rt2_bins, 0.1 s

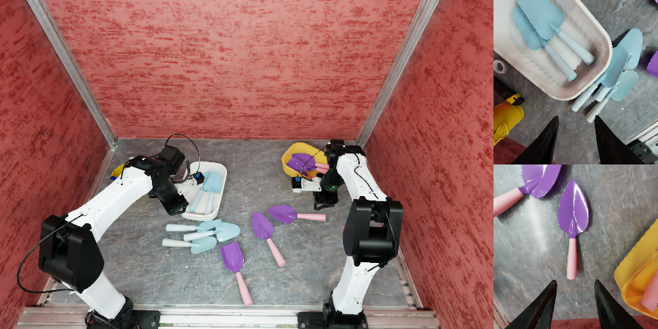R 357 -291 114, 0 17 -98, 99 -11 -1, 48. L 321 176 136, 15 -9 -98, -81 -59 -7, 48. Camera -118 -45 892, 63 0 -78, 1 -100 1

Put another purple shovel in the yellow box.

0 128 128 128 128 128 128 118 120 135 128 128 125 100 119
